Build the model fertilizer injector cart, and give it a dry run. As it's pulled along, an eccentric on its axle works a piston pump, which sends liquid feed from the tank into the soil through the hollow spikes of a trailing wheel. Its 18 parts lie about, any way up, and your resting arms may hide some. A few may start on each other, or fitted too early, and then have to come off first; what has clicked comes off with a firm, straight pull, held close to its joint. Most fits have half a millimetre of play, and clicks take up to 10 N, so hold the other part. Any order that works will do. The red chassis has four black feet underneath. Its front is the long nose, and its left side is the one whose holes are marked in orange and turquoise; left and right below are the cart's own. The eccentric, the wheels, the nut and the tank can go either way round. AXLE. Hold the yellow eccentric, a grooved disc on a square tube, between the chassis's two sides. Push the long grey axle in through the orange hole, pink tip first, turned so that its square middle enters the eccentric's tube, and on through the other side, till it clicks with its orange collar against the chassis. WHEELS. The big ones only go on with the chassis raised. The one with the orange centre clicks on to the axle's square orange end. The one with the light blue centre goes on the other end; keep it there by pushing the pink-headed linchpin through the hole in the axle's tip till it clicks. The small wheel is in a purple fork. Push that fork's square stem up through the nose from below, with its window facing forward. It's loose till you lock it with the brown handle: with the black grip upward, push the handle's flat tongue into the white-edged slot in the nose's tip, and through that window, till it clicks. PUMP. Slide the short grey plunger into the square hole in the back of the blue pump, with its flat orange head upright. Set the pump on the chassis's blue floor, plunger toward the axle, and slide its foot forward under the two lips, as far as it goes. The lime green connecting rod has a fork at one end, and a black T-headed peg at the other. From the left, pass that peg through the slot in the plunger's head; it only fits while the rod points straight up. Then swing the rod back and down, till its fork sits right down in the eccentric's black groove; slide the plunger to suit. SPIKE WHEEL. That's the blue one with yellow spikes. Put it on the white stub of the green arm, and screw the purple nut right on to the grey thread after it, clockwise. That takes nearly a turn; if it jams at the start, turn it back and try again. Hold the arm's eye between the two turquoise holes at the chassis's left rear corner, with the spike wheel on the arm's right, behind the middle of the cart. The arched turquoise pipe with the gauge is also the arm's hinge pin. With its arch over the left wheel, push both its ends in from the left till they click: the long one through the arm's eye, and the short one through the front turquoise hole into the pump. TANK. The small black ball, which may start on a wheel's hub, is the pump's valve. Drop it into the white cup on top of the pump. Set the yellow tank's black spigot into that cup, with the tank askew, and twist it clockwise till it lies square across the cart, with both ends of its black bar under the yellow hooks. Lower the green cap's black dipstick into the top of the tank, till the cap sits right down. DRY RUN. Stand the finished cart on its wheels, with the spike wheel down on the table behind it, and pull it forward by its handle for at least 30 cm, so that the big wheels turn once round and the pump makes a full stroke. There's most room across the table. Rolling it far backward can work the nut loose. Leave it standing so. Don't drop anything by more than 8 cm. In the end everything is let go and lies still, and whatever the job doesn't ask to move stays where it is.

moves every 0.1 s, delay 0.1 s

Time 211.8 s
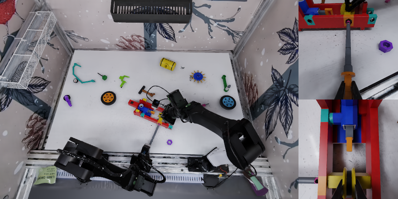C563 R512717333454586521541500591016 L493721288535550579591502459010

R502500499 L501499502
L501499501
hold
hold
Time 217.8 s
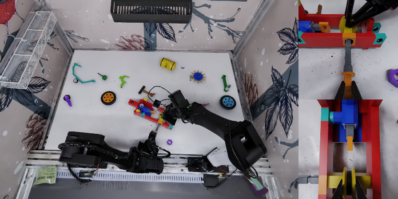C563 R513716332452585521541501591016 L501720304534550580591503459010

R500506487494498500490 L505496519502498498492
R500506487494498500490 L507496521501497497492
R499506486494497500490 L508496522501497496492
R498506485494497500490 L506496519501496496492
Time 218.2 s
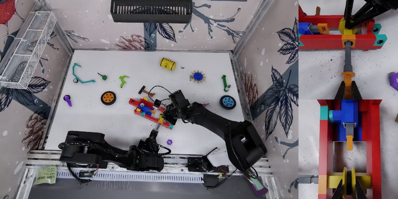C563 R514716333453585522542501591016 L502720307534550580591505458010

R497507485494497500490 L504496514502496497492
R498506488495498499490 L501498507502497499492
R499505491496498499490 L501499505502498499492
R499504494497499499490 L501500503501498500492
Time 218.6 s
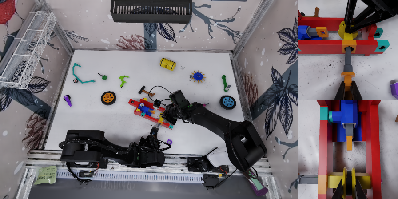C563 R514716333452585521542501591016 L503720308534550579591503459010

R500503497498499499490 L500501502
R500502500500500499490 L500502500501499501492
R500502499 L500502500
R500502499 L500502501
R500503499 L500502501
R500503499 L500502501
R500503499 L500502501
R500503499 L500502501
R500502499 L500502501
R500502499
R500503499
R500502499
R500502499
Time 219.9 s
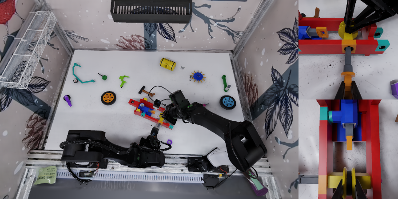C563 R514716333452585521542501591016 L503720308534550580591504459010

R500502499
R500502499
R500502499499500499521
R500502499499500499522
R500502499499500499518
R502504499
R502504500
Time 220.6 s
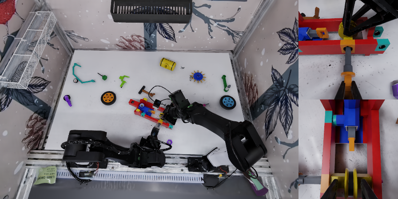C563 R513716332451585521541501591035 L503721309533550580591505459010

R502503500
R505498499
R508493498
R514482495
R519471493
R518465499500501496500
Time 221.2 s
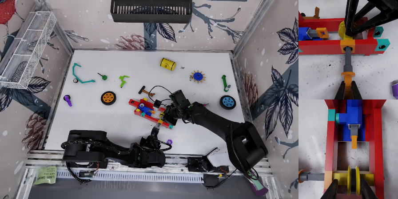C563 R516714329453587517541504591036 L503721309534550580591504459010

R510459510503501496500
R491458530506499497500
R482461544509499497500
R479471547509500496500
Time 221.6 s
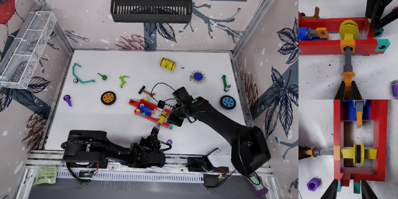C563 R521709328464593507542509590036 L503721308534550580591504459010

R482477539510500498500
R483480535511500500500
R483482535512500502500
R481483537513500503500
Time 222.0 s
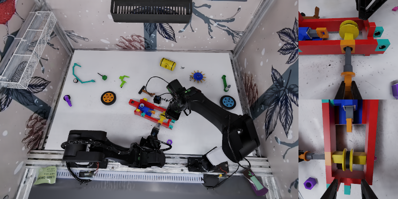C563 R520710331473596502542510590036 L503721308534550580591504459010

R480483537513500504500
R479482537514500505500
R478481538514500506500
R478482538514500506500
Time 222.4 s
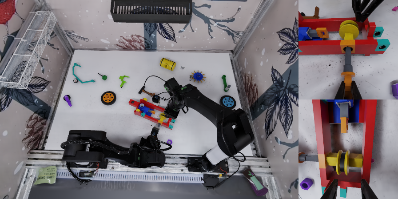C563 R520712333477597500542510590036 L503721308534550580591504459010

R478481537514500506500
R479480534515500507500
R480478532515500508500
R481478531515500509500
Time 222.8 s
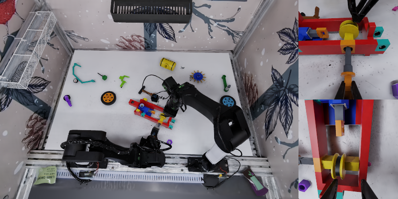C563 R519713335479598500541509591036 L503721308534550580591504459010

R481478531515500509500
R480478531515500509500
R481479530514500508500
R484483525512500507500
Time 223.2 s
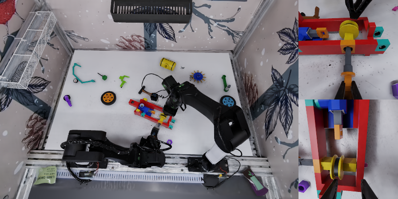C563 R517710338477597504541506591036 L503721308534550580591504459010

R489489517509500506500
R493494510506500504500
R495495506504500503500
R498497503
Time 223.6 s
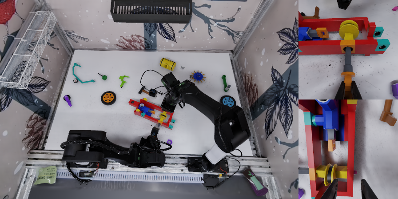C563 R515708342473596511541501591036 L503721308534550580591504459010

hold
hold
R501501498
R501502498
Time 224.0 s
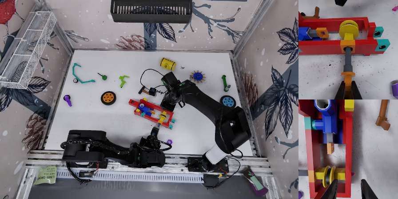C563 R515707343473595512541500591036 L503721308534550580591504459010

R501502497
R501502498
R501502498
R501501498
R501501498
R501501498
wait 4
R499505500
R497509501499501499500
R494518502499501498500
R491524505499501497500
R493525506499502497500
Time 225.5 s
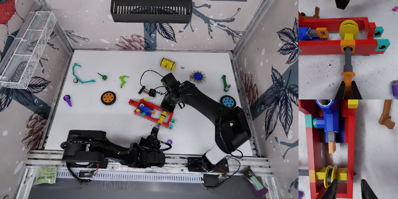C563 R514709342473596512540500592036 L503721308534550580591504459010

R494526507499502497500
R495523507499503498500
R494522508
R495520506
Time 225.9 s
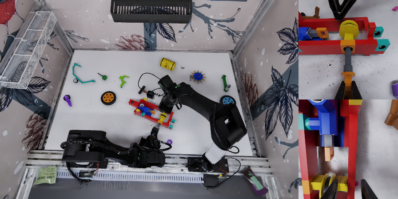C563 R512714343474596510541501591036 L503721308534550580591504459010

R496519505
R496517505
R496518505
R497518505
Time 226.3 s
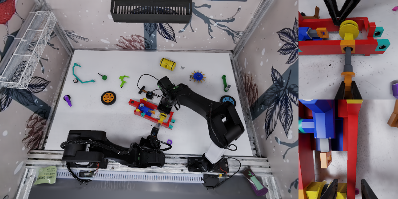C563 R511717343474596511541501591036 L503721309534550580591504459010

R497518505
R497517504
R498515503
R499513502
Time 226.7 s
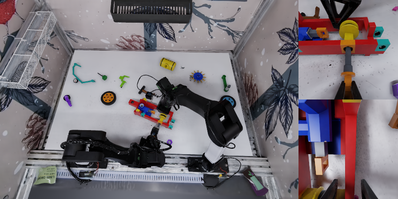C563 R511719344474596511541500591036 L503721309533550580591504459010

R499512501
R499512501
R500510500
R500506499
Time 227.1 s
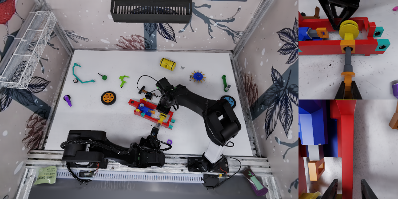C563 R511721345475596512542500591036 L503721309533550580591504459010

R500503497
R500502497
R500501497
R500501497
R499501498
R499501498
R499501498
R499500498
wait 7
R500500499500499500464
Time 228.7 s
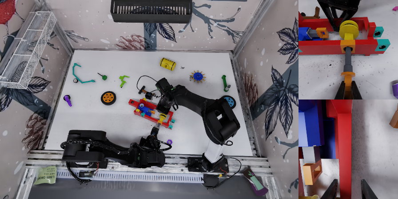C563 R511722345476596512543500590036 L503721309533550580591504459010

R500500499500499500464
R501499502501500500486
R502499502500500500489
R502499502500500500489
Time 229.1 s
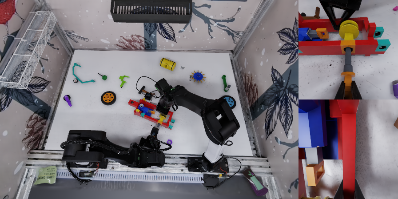C563 R510722344476596511542500591012 L503721309533550580591505459010

R502499502500500500489
R502499502
R502500502
R502499502
hold
R501503499500500499490 L501498502
R502506497499500498490 L501497505500499498492
R503509496498500498490 L502495508501498498492
R505512495497500497490 L502494511501497497492
R505512495497500497490 L503494513501497497492
R504513494497500497490 L504494515501497497492
R505513494497500497490 L505494517502497497492
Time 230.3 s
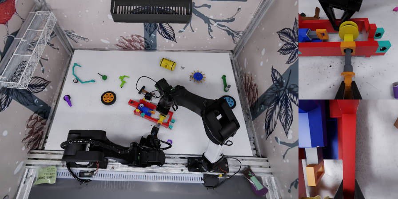C563 R510722344476596511542501591012 L503721310533550580591504459010

R505513494497500497490 L505494518502497498492
R505513495497500497490 L506493520502497498492
R505513494497500497490 L507494521502497498492
R505513494497500497490 L508494522503497497492
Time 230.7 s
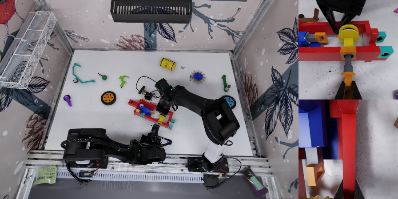C563 R510722344476596511542501591012 L504720313534551579591503459010

R505513494497500497490 L508494522503497497492
R505513495497500497490 L508494521503497498492
R505513495497500497490 L507493520503497498492
R505513495497500497490 L507493519503497498492
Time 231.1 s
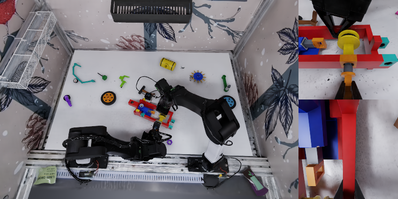C563 R510722344475596511542501591012 L506720316534551579591503459010

R505513494497500497490 L507493519503497497492
R505513494497500496490 L507493518503496497492
R505513494497500496490 L506493517503496496492
R505513494497500496490 L504493513503497497492
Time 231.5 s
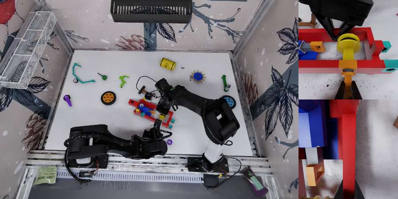C563 R510722345475596511542501591012 L507720318533551579591504459010

R505513494497500496490 L504493511503497497492
R504509496498500497490 L503496508502498498492
R503505498499500498490 L503498505502499499492
R503504499 L502499503
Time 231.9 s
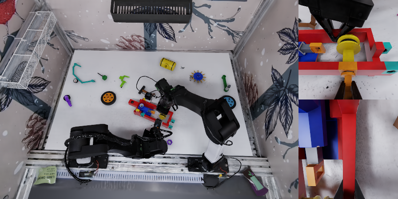C563 R510722345475596511542501591012 L507720318534551579591504459010

R503504499 L501501500501500500492
R503504499 L501503498500501501492
R503504499 L501504496500501502492
R502502500500500499490 L501503498
R501499501 L501501500500500501492
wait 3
R502499501 L501502499
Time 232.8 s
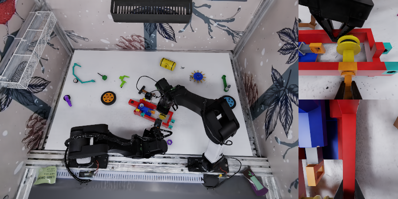C563 R510722345475596510542501591012 L507720318534551579591504459010

hold
L501502499
hold
hold
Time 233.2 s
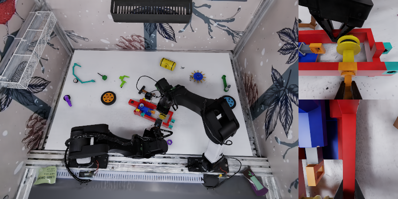C563 R510722345475596510542501591012 L507720319533551580591504459010

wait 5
L500501499500501500522
L500501499500501500522
L500501498500501500517
L502503497
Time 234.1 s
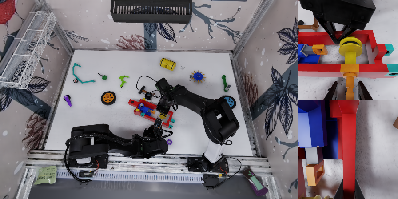C563 R510722345475596510542501591012 L507720319531549581592506461030

L502504496498502500500
L502504497498502500500
R500500500501500500515 L501501493498502500500
R500500500501500500515 L500499490
R499500500501500500512 L496494484
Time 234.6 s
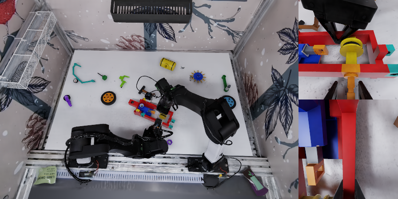C563 R511722345477597510542501591025 L507720319531549581592506461030

R497499501 L494490479
R497499501 L494487482
R496499502 L493484486
R496498503502500502500 L491485490
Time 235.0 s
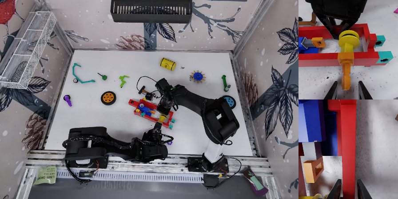C563 R511723344478597509542501591025 L506719313533551579591505459030

R496499503502500502500 L492486490
R496499503502500502500 L493486491
R497499502 L494487492
R497498502 L494487493
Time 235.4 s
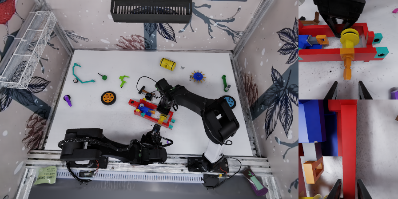C563 R511723344478597510542501591025 L504718310532552579591506459030

R498498502 L495486492
R498498502 L496485492
R498498501 L497486495
R499498501 L498487498
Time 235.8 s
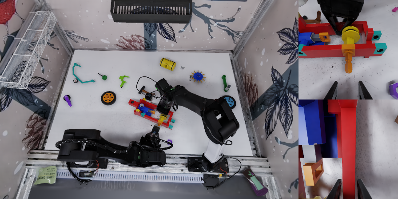C563 R511723344477597510542500591025 L502717308532552579591507459030

L500487500501499497500
L500487500501499497500
L501487500501499497500
L501488500
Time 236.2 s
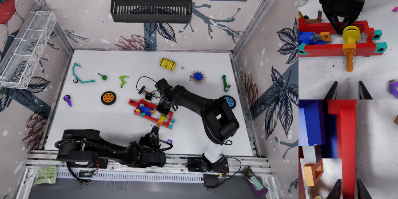C563 R511723344477597510542500591025 L502716308532552579591506460030

L501489500
L502493499
L502496499
L502498499
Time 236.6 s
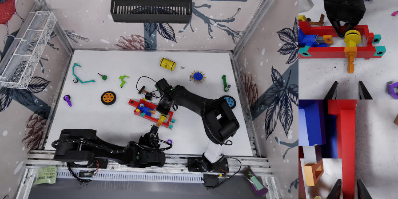C563 R511722345477597511542500591025 L502714308532551580592505460030

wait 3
R501495499 L498497504499501500500
R502490499 L495494508498501501500
R505480497 L489488517495500501500
R508471496 L483488524492501503500
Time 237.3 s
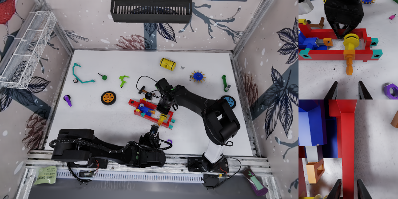C563 R511720344476596511542500591025 L502710309533550580592502460030

R509469498 L477488529490501506500
R509471500 L475490528488503508500
R510477500 L475494524487505509500
R515486503498502499500 L478494523487506509500
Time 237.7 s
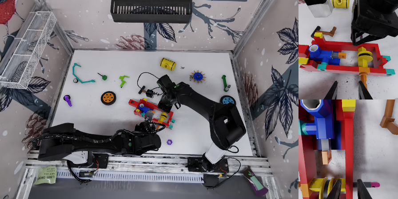C563 R512711344475596513543499590025 L495702321529556577594500465030

R518492506498504499500 L481491523486507508500
R521495510498506499500 L482487524486507507500
R515496509499504500500 L489493515489507505500
R514496510499504500500 L488496514488507505500
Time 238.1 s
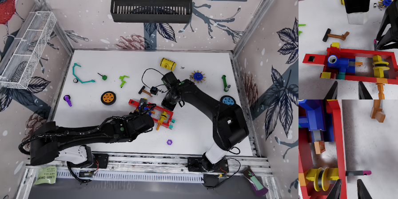C563 R519710346477597513549500587025 L488696332526565572594500466030

R515496512500505500500 L485498517487507506500
R517496514500506500500 L481494525486506505500
R514496512500504500500 L487495519489506503500
R507496508 L489500517488508503500
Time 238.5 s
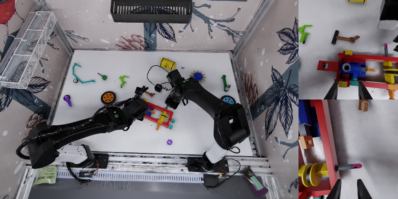C563 R524710349478597514554500584025 L481692341522572566594501467030

R502496504 L487505519486508504500
R500497503 L482504527485507504500
R500497502 L488507520488506503500
R500497503 L490514517487508503500
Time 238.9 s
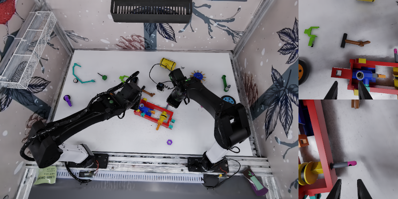C563 R524709350478597514555500584025 L475690350520578559595500467030

R499498502 L489519519486508503500
L484519528485506503500
R500502499 L488516522488505501500
R501503499 L491519519489506501500
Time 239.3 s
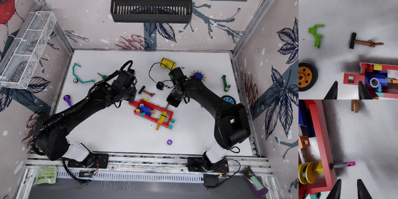C563 R524708350478596514554500584025 L469693359517585550594501467030

R500503500 L490523520488507501500
R500503500 L487527527487506501500
R500503500 L488523521489505500500
R500503500 L489524519489505499500
